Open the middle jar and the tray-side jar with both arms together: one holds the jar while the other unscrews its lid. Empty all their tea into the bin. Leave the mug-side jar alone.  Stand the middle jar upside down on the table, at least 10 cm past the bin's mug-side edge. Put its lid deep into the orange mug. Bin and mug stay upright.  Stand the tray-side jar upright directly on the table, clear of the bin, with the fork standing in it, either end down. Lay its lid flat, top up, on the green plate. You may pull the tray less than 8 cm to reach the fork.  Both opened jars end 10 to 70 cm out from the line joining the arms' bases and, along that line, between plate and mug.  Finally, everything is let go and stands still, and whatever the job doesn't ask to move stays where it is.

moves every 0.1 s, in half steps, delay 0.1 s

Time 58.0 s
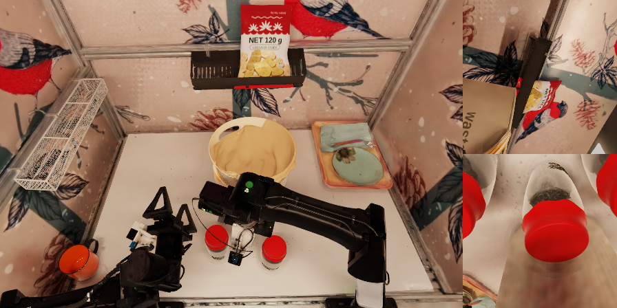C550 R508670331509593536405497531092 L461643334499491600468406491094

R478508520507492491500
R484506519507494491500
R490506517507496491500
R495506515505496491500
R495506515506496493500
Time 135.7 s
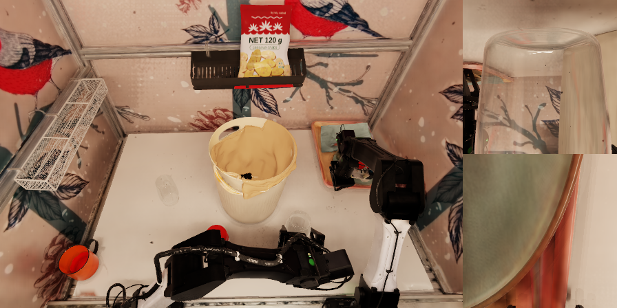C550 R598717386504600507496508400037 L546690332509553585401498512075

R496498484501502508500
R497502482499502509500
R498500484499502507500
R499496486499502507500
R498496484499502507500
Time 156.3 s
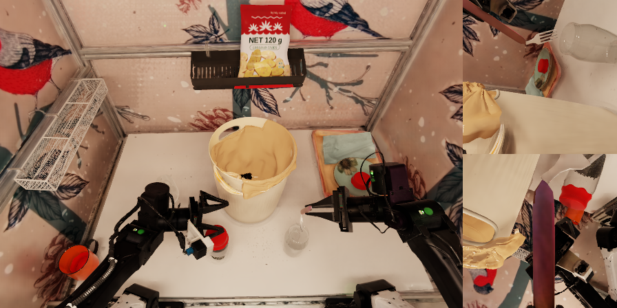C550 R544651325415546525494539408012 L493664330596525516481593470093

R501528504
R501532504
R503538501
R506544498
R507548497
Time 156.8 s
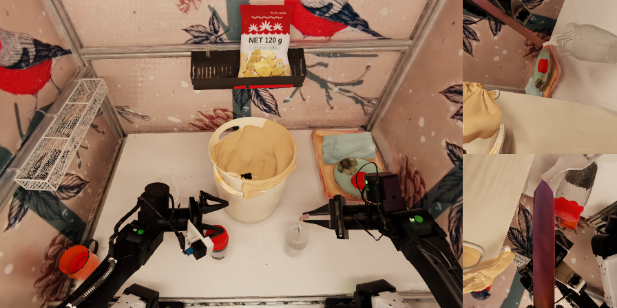C550 R544660324414546524494538407012 L493664330596525516481593469093

R508550499506502500490
R508550499506500500490
R507550501506500500490
R506550504506500500490
R504550509507500501490
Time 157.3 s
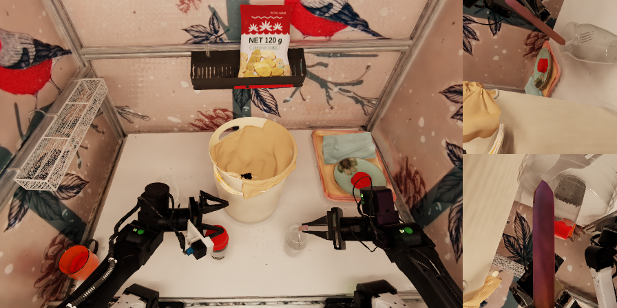C550 R546672322415546524494537407012 L493664330596525516481593469093

R501550514507500501490
R500538517509500501490
R500528517509500501490
R502510516509502501490
R501504513
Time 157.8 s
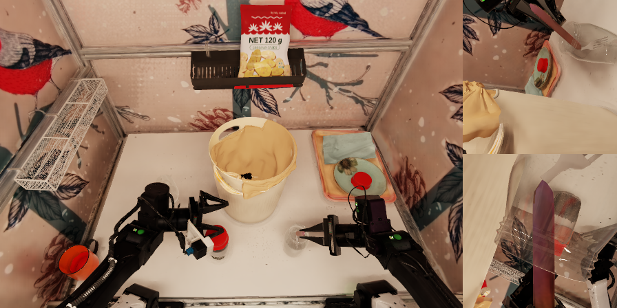C550 R546680323414545525494540408012 L493664330595525516481593469093

R502500510502502499540
R503500507500502500540
R502502506497502499540
R502500506499502498515
R501500504497502499509
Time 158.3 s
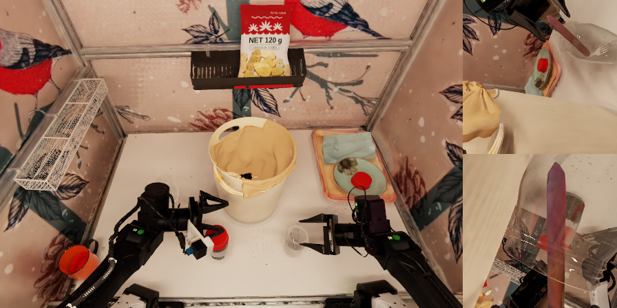C550 R545680324414544526494541409063 L493664330595525516481593469093

R503500503
R503498503
R501498504
hold
R516478496
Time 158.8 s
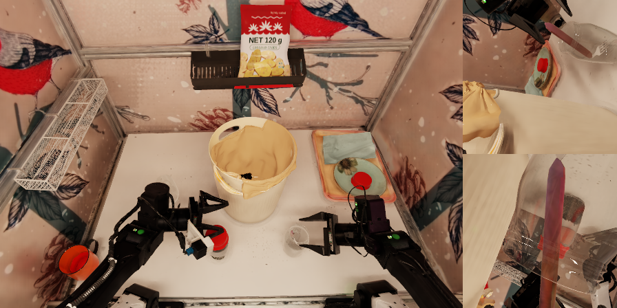C550 R546681324414545526493541409064 L493664330595525516481593469093

R531458492
R542428486
R540414471498492501500
R527408461496488501500
R514410455493488505500
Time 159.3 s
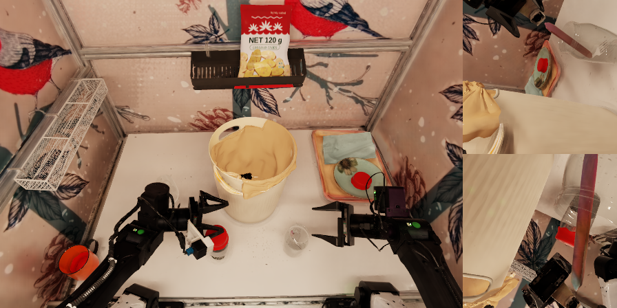C550 R555665327417546533489545411064 L493664330595525516481593469093

R501434454490488506500
R496452458490490506500
R493476466490492506500
R492490475491494506500
R493498481493494505500
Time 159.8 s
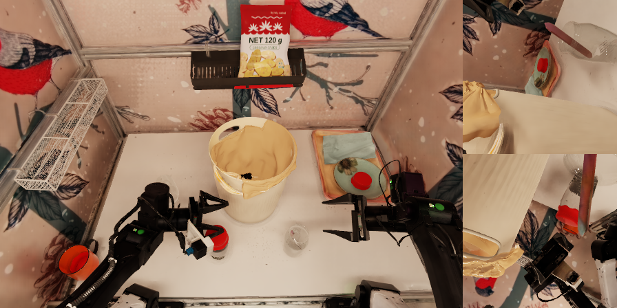C550 R556656324416546528493542410064 L493664330595525516481593469093

R495498487495496504500
R496496489496496506500
R496494491
R495494493
R496496495
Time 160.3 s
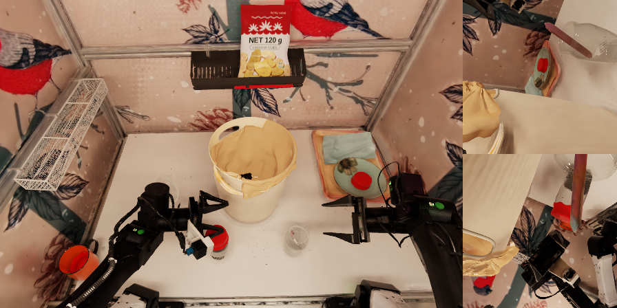C550 R556656322415546526494540409064 L493664330595525516481593469093

hold
hold
hold
hold
hold
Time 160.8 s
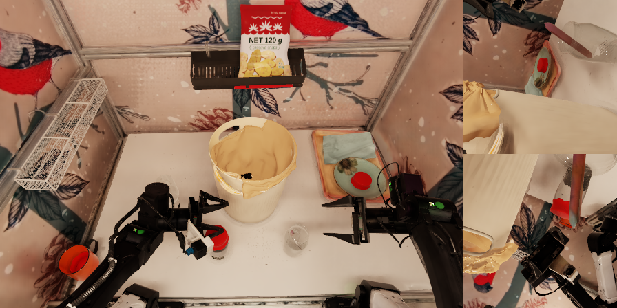C550 R555656322414545526494540409064 L493664330595525516481593469093

hold
hold
hold
hold
hold
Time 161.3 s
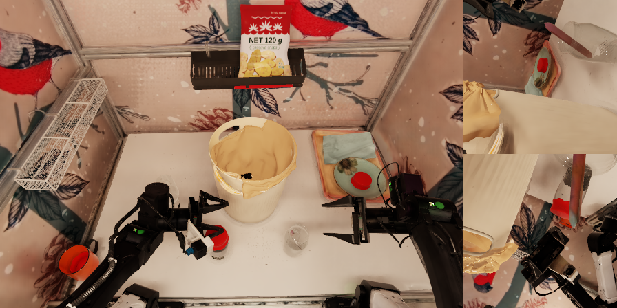C550 R555656322414545526494540409064 L493664330595525516481593469093

hold
hold
hold
hold
hold
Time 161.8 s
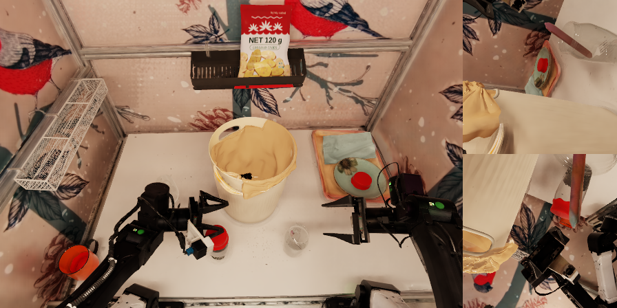C550 R555656322414545526494540409064 L493664330595525516481593469093

done
